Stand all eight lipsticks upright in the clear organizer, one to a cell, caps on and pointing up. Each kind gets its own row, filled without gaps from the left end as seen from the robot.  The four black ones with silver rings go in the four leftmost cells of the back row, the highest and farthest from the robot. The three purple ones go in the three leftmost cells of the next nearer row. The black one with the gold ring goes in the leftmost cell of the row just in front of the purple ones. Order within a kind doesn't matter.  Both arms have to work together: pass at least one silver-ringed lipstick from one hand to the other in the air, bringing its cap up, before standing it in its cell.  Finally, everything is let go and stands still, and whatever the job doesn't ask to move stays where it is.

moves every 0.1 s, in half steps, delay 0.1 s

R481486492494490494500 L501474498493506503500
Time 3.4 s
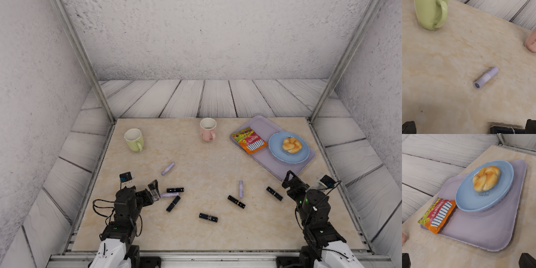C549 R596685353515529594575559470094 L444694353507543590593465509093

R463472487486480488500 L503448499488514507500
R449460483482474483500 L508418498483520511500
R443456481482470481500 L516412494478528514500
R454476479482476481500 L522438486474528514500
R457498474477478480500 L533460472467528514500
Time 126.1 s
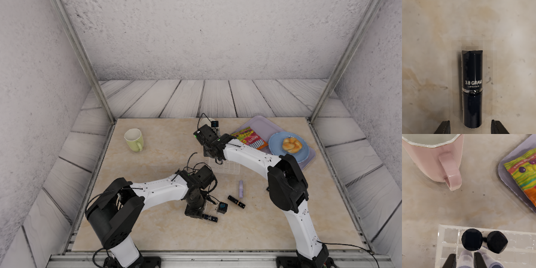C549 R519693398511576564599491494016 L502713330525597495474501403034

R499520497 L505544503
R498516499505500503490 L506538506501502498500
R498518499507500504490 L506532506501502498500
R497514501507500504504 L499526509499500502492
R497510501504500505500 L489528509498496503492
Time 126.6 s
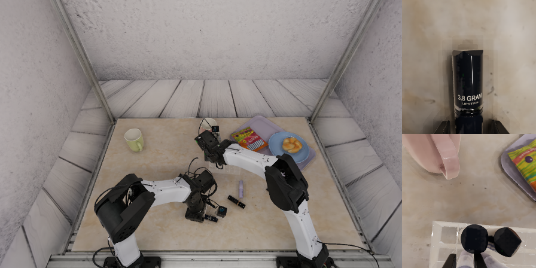C549 R520699398511575565599491494016 L502720330523597493474499404033

R497510501503500502514 L488528507497496505469
R499510497499498502507 L490526501495498504473
R499508494 L488526497494500506481
R496500499 L487526494494500508481
R496498499 L487526494494500508481
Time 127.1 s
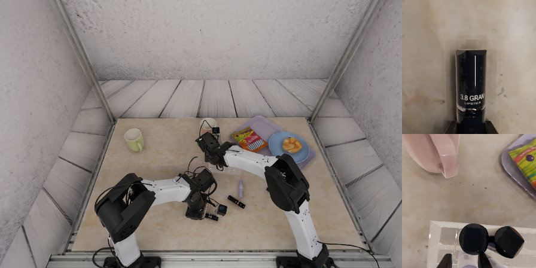C549 R520700397511575566599492493023 L503720331525597495474501403019

R496498499 L487526494494498508490
R496498499 L487526494494498508490
R496494499 L493518493497500505490
R496492499501498503500 L500508493498502503490
R497476501504500505500 L504496498501502498490
R497460501507500507500 L506484502505502496490
R498432499512500511500 L509462501509502489490
R498408499514500514500 L509440501516502484490
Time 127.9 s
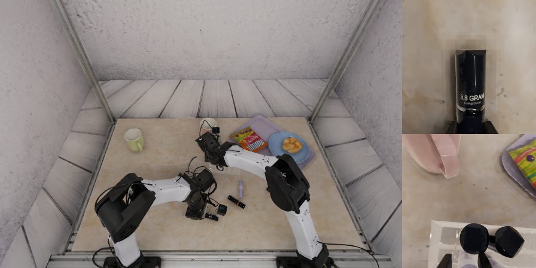C549 R520699397510574566600492494023 L503720331525597495474501403019

R503396488510486521508 L508420506514490471490
R508398477502474523508 L511412509510480463490
R522418459494462523522 L512418511502472458490
R524434449492456523517 L514422514497468455490
R526460436489452524514 L519420522493468450490
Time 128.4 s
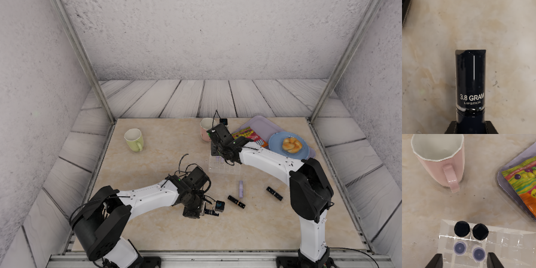C549 R525682394495573568600504503043 L503708331539592503481511402019

R522472428489448524505 L524416525492468447490
R518482426490446527500 L531416537493470445490
R515486423491446528500 L534416542492472444490
R511488426493446529500 L538422554493476442490
R509490425493446529500 L541424561494478441490
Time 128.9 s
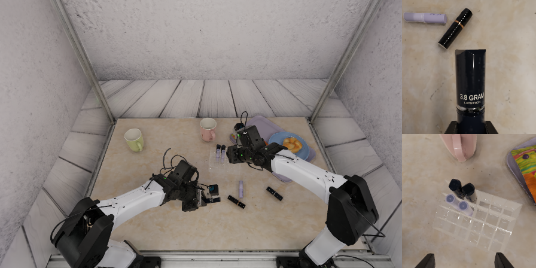C549 R536679380469576557595519526052 L505697337561579510504509400019

R506490430494448527500 L544430568495482439490
R503490430495450526500 L547436574493484438490
R494486436496452524500 L548446580493488438490
R490484436496456521500 L549446585494490436490
R483480443494460520500 L551444589498494434490
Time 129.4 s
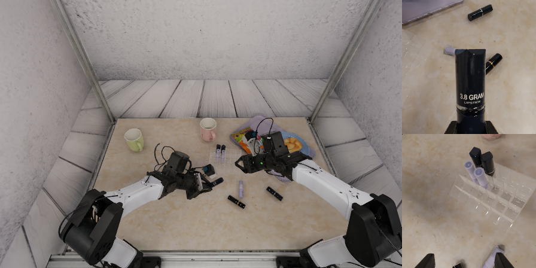C549 R541679369447573544582533546052 L511692350580558515520498402019

R479480448493464517500 L550442591500496435490
R481484461494472513500 L540440570505500448490
R481490475494480508500 L539432564510502452490
R479490488496486507500 L537422563514504454490
R479488498498490506500 L535426567514504457490
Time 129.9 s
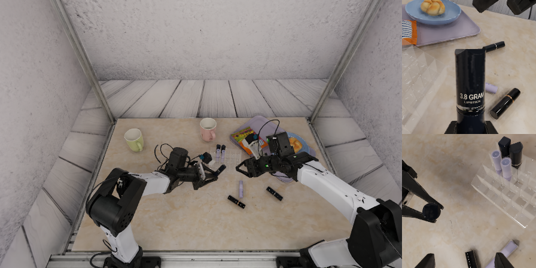C549 R540677363437570533573539556052 L517692363592537516522486404019

R479488503498492506500 L528438559512504464490
R481490504498494506500 L519442539510504473490
R481492504497494505500 L517442533513504477490
R479492506498494506500 L514446529512504479490
R478492507498494506500 L513454530509504482490
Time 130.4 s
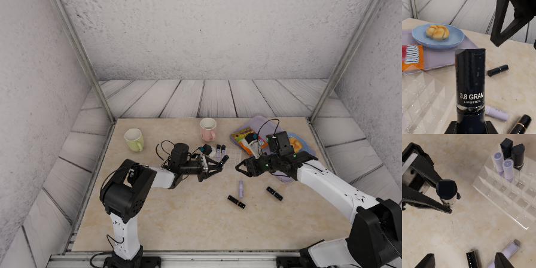C549 R540676364436570533572539557052 L522689370596523515519484403019

R478492507498494506500 L512460529508502484490
R477490509498494506500 L510460528509502487490
R476488508498494506500 L509460530510502485490
R476488508498494506500 L507460529509502487490
R478490504498494506500 L504464522508502488490
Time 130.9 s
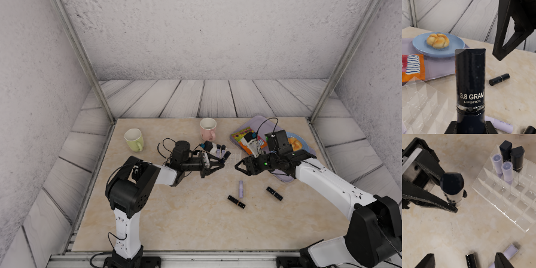C549 R539677365436570533572539557052 L524687373597518514517483403019

R479492503498494506500 L502466518509500489490
R478492500498494506500 L500468514508500491490
R478492500498494506500 L500470514508500491490
R480492501498494506500 L500472514507500493490
R480492501498494506500 L500472514509500494490
